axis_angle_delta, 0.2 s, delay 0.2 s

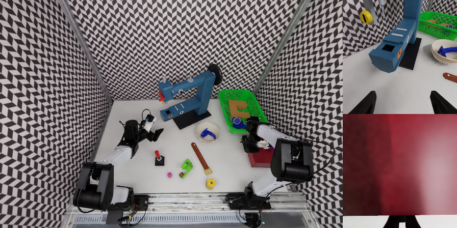R 262 -370 51, -1 -13 -99, -100 6 0, 10. L 364 164 170, 69 -63 -35, -68 -74 -1, 74. Camera -120 72 884, 63 1 -78, -1 -100 -2

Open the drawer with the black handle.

right position: 0.1 3.1 0.0; rotation: 0.00 -0.74 -0.67 0.6; gripper: 0.0
left position: 0.0 0.0 0.0; rotation: 0.45 -0.88 -0.16 0.2; gripper: 7.4
